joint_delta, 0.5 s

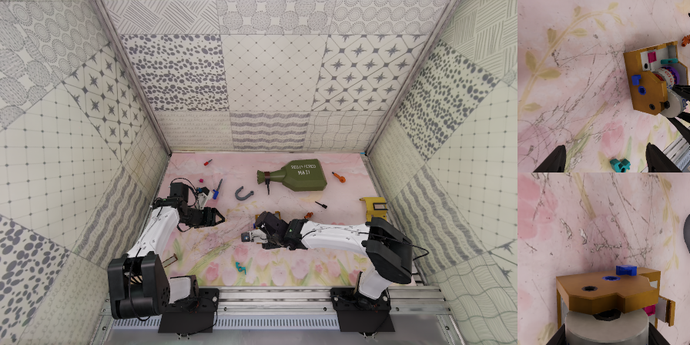R joints 63 97 59 -20 14 -41, 221 38 75, 44 34 -83, 87 6 49, 53. L joints 6 73 50 -52 37 7, 249 226 127, 24 -60 -77, -18 -80 57, 62. Camera -128 62 882, 63 0 -77, 0 -100 0

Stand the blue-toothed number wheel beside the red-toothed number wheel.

R482522491540485487458 L500500500500500500499
